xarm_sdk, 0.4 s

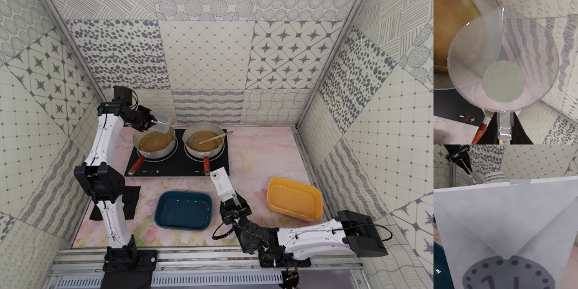R 172 -79 224, 95 31 -2, 31 -91 27, 50. L 516 247 273, 55 -38 -74, 63 -39 67, 13. Camera -127 -21 890, 63 -2 -78, -2 -100 1
right.set_servo_cartesian([172.1, -79.2, 223.6, 94.2, -74.5, 104.2])
right.set_gripper_position(453)
left.set_servo_cartesian([516.3, 247.1, 273.3, 138.0, 1.8, 57.0])
left.set_gripper_position(114)

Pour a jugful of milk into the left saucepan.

right.set_servo_cartesian([172.1, -79.3, 223.6, 94.3, -74.5, 104.3])
right.set_gripper_position(58)
left.set_servo_cartesian([439.7, 222.1, 268.6, 162.6, -19.8, 42.7])
left.set_gripper_position(0)
